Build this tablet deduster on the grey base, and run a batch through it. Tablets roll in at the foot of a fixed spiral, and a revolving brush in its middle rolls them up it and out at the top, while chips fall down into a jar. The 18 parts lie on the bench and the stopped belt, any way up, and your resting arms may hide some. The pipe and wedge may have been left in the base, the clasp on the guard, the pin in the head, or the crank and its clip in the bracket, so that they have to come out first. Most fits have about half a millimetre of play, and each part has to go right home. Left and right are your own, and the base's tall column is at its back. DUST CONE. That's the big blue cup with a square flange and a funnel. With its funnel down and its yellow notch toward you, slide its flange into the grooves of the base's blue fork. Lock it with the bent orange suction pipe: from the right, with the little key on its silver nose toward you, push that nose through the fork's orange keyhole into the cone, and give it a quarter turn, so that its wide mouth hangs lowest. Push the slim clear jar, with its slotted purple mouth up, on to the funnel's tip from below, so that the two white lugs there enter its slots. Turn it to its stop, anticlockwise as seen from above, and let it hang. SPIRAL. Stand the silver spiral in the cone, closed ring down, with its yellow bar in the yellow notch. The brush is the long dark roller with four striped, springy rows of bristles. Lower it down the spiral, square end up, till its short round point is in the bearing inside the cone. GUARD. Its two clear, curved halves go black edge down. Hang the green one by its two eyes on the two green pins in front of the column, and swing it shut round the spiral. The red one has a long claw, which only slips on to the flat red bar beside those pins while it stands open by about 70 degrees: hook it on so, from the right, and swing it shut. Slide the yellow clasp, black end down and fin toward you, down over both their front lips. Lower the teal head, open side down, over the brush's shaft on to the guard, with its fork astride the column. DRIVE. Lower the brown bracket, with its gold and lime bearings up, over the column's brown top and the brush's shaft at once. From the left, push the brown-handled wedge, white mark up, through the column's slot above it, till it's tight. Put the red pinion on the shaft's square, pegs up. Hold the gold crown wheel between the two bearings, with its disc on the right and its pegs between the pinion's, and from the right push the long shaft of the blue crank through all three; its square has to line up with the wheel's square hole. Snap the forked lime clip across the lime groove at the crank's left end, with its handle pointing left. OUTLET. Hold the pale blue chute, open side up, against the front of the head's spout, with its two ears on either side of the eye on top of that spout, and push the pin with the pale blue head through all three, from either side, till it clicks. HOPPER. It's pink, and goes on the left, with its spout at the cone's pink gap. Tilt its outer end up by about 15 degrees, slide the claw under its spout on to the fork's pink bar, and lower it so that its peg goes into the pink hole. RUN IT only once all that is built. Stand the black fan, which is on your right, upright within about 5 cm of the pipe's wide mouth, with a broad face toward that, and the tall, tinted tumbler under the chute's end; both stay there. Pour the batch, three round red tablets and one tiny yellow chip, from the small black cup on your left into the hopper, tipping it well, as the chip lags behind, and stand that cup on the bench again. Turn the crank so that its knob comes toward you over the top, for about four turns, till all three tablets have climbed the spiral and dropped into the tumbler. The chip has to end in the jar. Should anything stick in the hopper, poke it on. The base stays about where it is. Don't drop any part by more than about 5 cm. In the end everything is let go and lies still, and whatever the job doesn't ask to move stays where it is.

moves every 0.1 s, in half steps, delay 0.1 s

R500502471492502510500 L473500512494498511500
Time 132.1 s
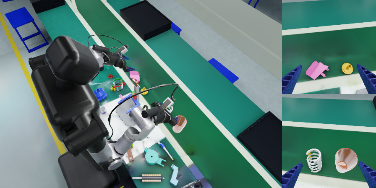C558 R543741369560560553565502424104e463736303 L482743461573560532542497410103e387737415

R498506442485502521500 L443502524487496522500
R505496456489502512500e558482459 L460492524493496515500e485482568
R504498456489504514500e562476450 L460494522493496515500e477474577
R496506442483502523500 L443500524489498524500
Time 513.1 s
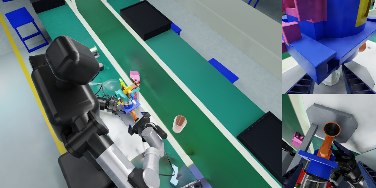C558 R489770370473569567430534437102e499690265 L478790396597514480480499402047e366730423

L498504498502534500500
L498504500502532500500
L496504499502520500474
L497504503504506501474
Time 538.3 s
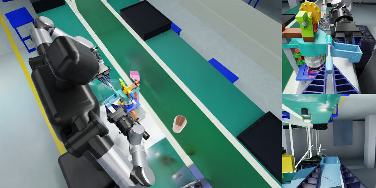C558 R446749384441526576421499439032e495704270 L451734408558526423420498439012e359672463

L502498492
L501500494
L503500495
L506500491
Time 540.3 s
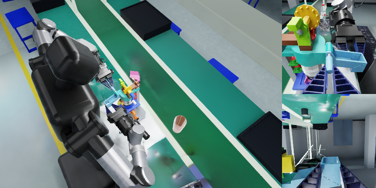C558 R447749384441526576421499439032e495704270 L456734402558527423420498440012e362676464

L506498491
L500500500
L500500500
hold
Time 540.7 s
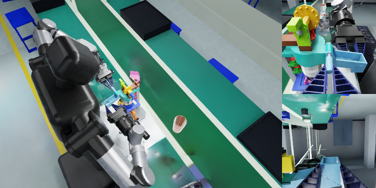C558 R447749384441527576421499439032e495704270 L456734402558526423420498440012e362676464

hold
hold
L498498502502500502490
L495496503503500505490
L498496500
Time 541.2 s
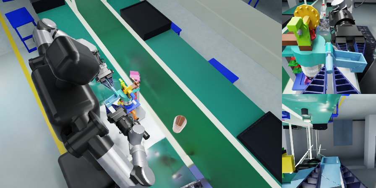C558 R447749384441526576421499439032e495704270 L456734402558528423421497439012e362675464

L501498496
L501498496
L501498494
L503498495
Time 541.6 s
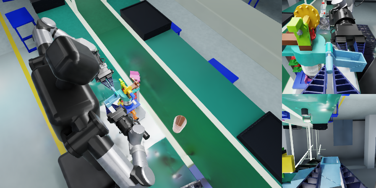C558 R447749384441526576421499439032e495704270 L456734402558529423421497439012e362674464

L503498495
L501498494
L501498494
L503498495
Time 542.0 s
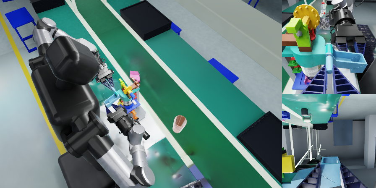C558 R447749384441526576421499439032e495704270 L456734401558529423421497439012e362674464

L503498495
L503498495
L504498493
L503498495
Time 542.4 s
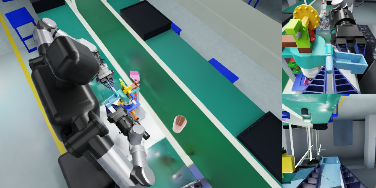C558 R447749384441526576421499439032e495704270 L457734400558529423421497439012e362675464

L501498494
L501498496
L501498496
L501498496
L501498496
L501498496
L501498496
L501498496
L501498496
R500498500500500500514 L501498496498500502514
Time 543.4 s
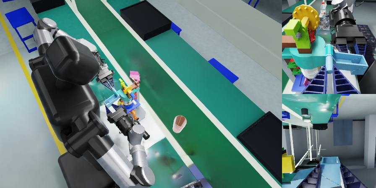C558 R447749384441527576421499439033e495704270 L457734400557529423421497439013e363675464

R500500500500500500512 L501498496498500502512
R498498500502500500509 L500498498500500500509
R495500497
R495500497
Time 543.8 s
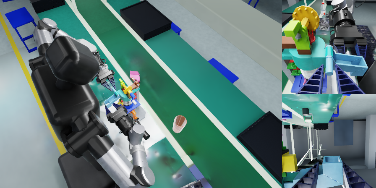C558 R447749384441526576421499439043e494704270 L457734400557528423421497439023e363675464

hold
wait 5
R509496488 L491496512
R517492477 L483492523
R530490466 L473490539500500500540
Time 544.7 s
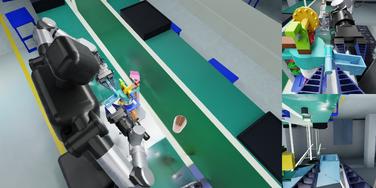C558 R448748381441526576421499439043e494703268 L456733402557528423420497440023e362673464

R535486461 L467488546500500500540
R549492462498504502524 L485508552508504502540
R563498465499508506524 L503526552514508503535
R544504479499506504513 L511518533508504500523
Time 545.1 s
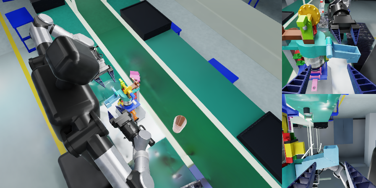C558 R458746373442524578420497441065e493698263 L452734412554533423418499443085e362670464

R545512489496510507500 L523528526510506500509
R559512490497514512500 L532544530516512503500
R574518490497518512500 L543548538520514502500
R544512493498510508500 L526528522512508501500
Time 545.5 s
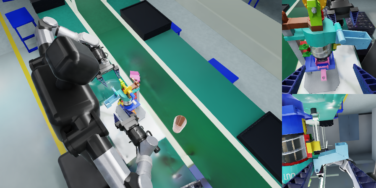C558 R469748371447521582415490448066e491698262 L458742418547542423414504449090e368677466

R543510499498510508500 L526530522510508500500
R556506504498516510500 L532546530516512501500
R571510503497518512500 L543550536520512502500
R541508501498510508500 L526528522512506501500
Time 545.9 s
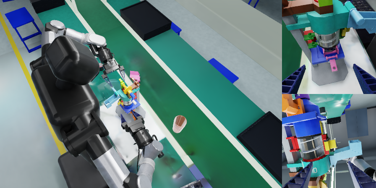C558 R478749371453518586412484456066e491700263 L464749423541551424410508456090e376682467

R545506512499512506500 L524528522512508501500
R560500525498520510500e487524505 L530544531518512502500
R564500526498520510500e484526507 L535542534520512502500
R559500529498520508500 L532538534520510504500
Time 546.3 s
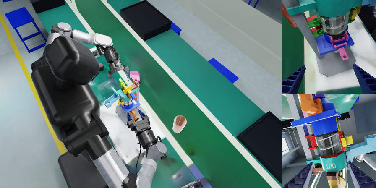C558 R488749375462517591409477466066e490703264 L469757428535560428407512464090e385686467

R561498538496522507500 L529536535520512504500
R560494542496520507500 L527534535520512502500
R558490543498520508500 L527530535522510503500
R558488545500520510500e494528519 L523528534523510505500
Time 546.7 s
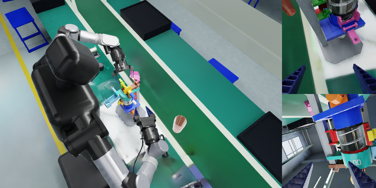C558 R500749383475517595406471480066e489706267 L474764435528571435404514474090e395687467

R554488545500518510500e491530521 L521524533521510505500
R556482543502518509500 L517520534522510503500
R554478545502516511500 L515516536524510503500
R548476543502514511500 L514514532521508505500
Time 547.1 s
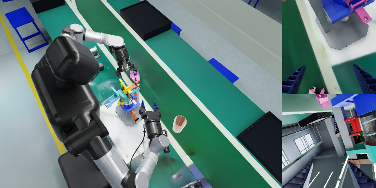C558 R512745393486515598407463493066e490711272 L479768444521583448402515484090e403686466

R544472542504510511500 L512510531522508503500e522498495
R543468546505510513500 L509510535524508503500e517496496
R542468544506510511500e507518534 L510504529520506502500
R536462543508506512500e504520536 L508504528521508505500
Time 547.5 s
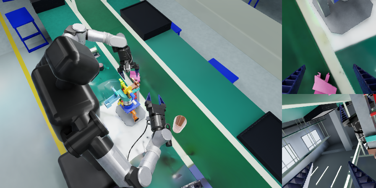C558 R519739402491510599411454497066e493713278 L480770451517591462401515491090e407685465

R540454543511506515500 L507508532523508505500
R538454543512504513500 L510506529522508503500
R536456543510504512500 L508508530522508503500
R536452543509504514500 L508508530524508503500
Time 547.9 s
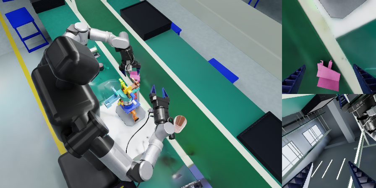C558 R527729411494502600416446496066e495715286 L482771459513596477401513499090e411683464

R534450542511502515500 L508506528522508503500
R533452544511502515500 L510506529521508505500
R535452545511504515500e505510550 L510506531523508505500
R533452544511504515500e503510550 L507506532524508503500
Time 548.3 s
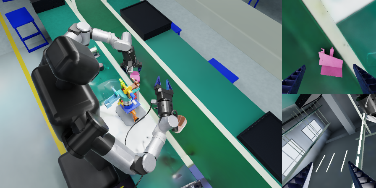C558 R532721419495494600422438493066e498715293 L484772464510599491401511505090e414682463

R522470523507502508500 L505514542526510504500
R509490506 L508520547528512504500
R504500499 L503534552520510500500
L498542547513510499500
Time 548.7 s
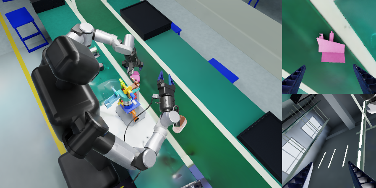C558 R534717422496491600423436491066e498716298 L486776474510599508401508515090e418682462

L489544543508506500500
L494530525504504501500
Re493508503 L497528516
Re493508503 L500530508
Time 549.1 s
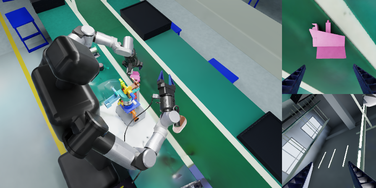C558 R535717422496492600423436492066e498716298 L485783480510599512402508519090e418686461

L496532507502500500500
L499526506
L499520504
L499516504
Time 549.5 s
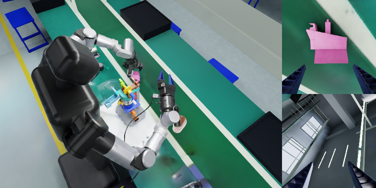C558 R535717422496491600423436492066e497717298 L485788482510599513402508519090e420689459

L497514503
L498514502
L498514502500502500500
L498514502
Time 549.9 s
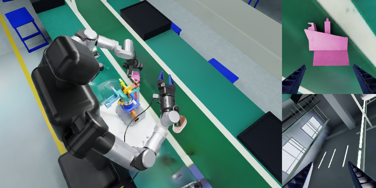C558 R535717422496491600424436492066e497717298 L485790482511599513402508519090e420690458

L498510502
L498506500
L498504500
hold
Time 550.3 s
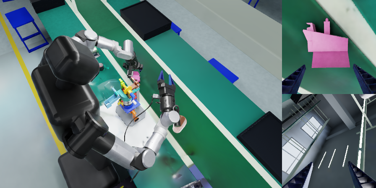C558 R535717422496491600424436492066e497717298 L485791482511599513402508520090e421691457

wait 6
L502516500
L502530502
L500532502
L499524504
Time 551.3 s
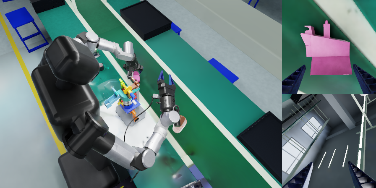C558 R535717422496491600424436492066e497717298 L485796483511599512402508520090e422694456

L502520502
L499516504
L499512504
L502510502
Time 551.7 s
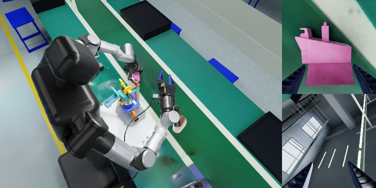C558 R535717422496491600424436492066e497717298 L485799483510599513402508520090e424696454

L502510500
L502510500
L502508502
L502504500500500500462
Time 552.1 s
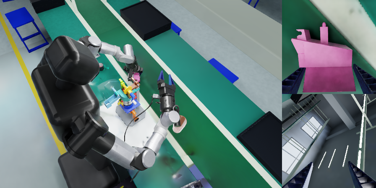C558 R535717422496491600424436492066e497717298 L485801483510599513402508520083e425698452

L502500500500500500462
L502500500500500500475
L502498500500500500486
L500498500500500500486
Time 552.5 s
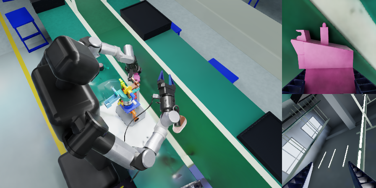C558 R535717422496491600424436492066e497717298 L486802483510599513402508520067e425698452

L500498500500500500486
L500500500
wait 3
R499498531 L500480500
R499496561 L500462500
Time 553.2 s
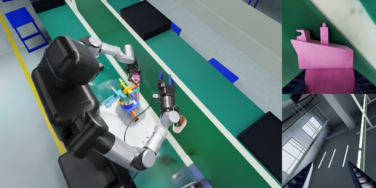C558 R535717426497491600424436492066e498717301 L485799483510599513402507519067e424696453

R494492554 L504466501
R498494545 L507456495500506498490
R501496549 L510438494500508498490
R497494551 L513438495501508496490
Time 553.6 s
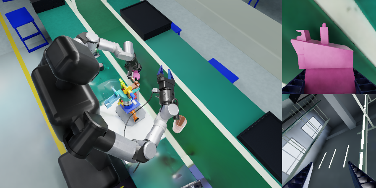C558 R534716436496491600424436491066e499716309 L486789483511599513403508522067e421690458

R501498525 L525442487502512492490
R501500506 L532440486504518491490
L538438484505522489490
L536438483505522489490
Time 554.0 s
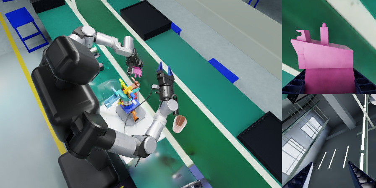C558 R534716438496491600424436491066e499716313 L492777481519597513407514534067e418683462

L536436483505522489490
L538436484503522488490
L536438483503522486490e486484509
L536436483505520487490e486486509
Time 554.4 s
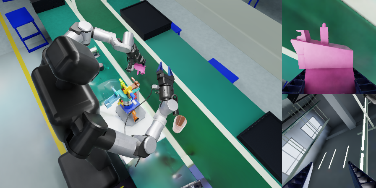C558 R534716438496491600424436492066e499716313 L499766479528595513414519547067e415679463

L534440483505520489490
L536438485505522489490
L536436485503522488490
L536436483503520488490
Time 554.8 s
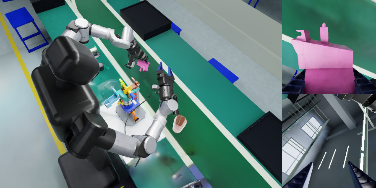C558 R534716438496491600424436492066e499716312 L505753476537592510424524560067e413675465

L536436485505520489490
L536434483505520487490
L536436483505520487490
L536438483505520489490
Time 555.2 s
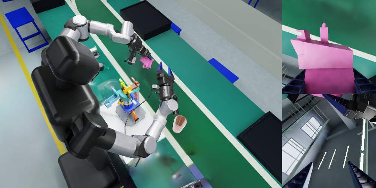C558 R534716438496491600424436492066e499716312 L512741473546588508435527571067e413671465

L536436485503520488490
L535434489503520488490
L535436489505520487490
L538436486505520487490e509498496
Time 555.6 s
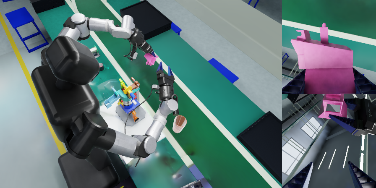C558 R534716438496491600424436492066e499716312 L520727469555584502451530582067e414668465

L536440485503518488490e513500495
L541452472502514492490
L544460467501512494490
L543464464501512494490
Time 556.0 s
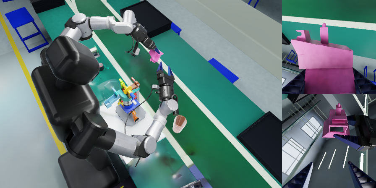C558 R534716438496491600424436492066e499716312 L527718464559581498461531587067e418668463

L535478473501506496490
L529488471
L522494474
L518496481
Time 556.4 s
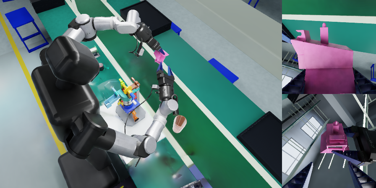C558 R534716438496491600424436492066e499716312 L534715458560580496464531588067e424667460

L516498485502502500490
L511498488
L508498490
L508498492
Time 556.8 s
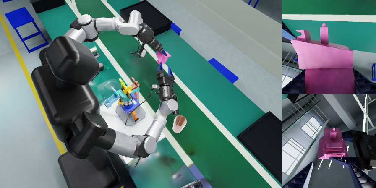C558 R534716438496491600424436492066e499716312 L536714456560580496465531588067e426667459

L508500492
L508500492
L508500492500502502490
L505498495
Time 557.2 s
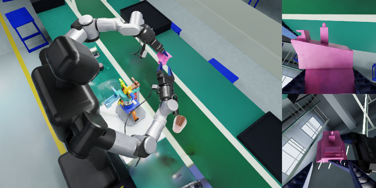C558 R534716438496491600424436492066e499716312 L537714455560580496465530589067e427666458

hold
hold
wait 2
R498498518
R497498532
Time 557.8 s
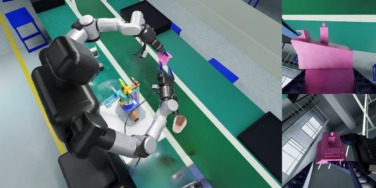C558 R534715440496491600423436492066e499716315 L538714455559580496465531589067e428666457

R494498536
R498500528500502502500
R497498524
R496500518
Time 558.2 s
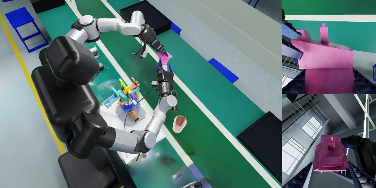C558 R533715446497491600424436492066e499715319 L538714455559580496465531589067e428666457

R499500514
R499502512
R497500512
R497500512
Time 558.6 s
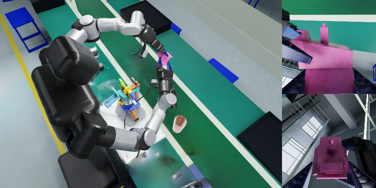C558 R533714448497491600424436492066e499714322 L538714455559580496465531589067e428666457

R497500512
R498502510
R497502505500500502462
R498500502500500502462
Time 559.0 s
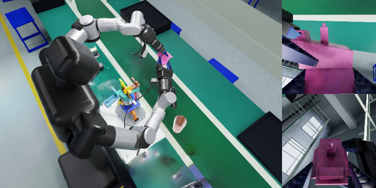C558 R533714450498492600424436493048e499714323 L538714455559580496465531589067e428666457

R498500500500500502475
R498502500500500500486
R498502500500500500486
R500502500500500500486
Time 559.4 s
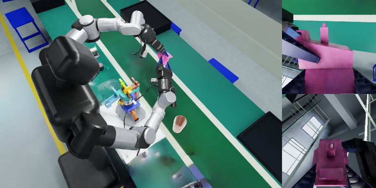C558 R533714450498492600424435493043e499714323 L538714454559580496465531589067e428666457

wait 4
L500500502500500498514
L500500500500500498512
L500500500500500500509
hold
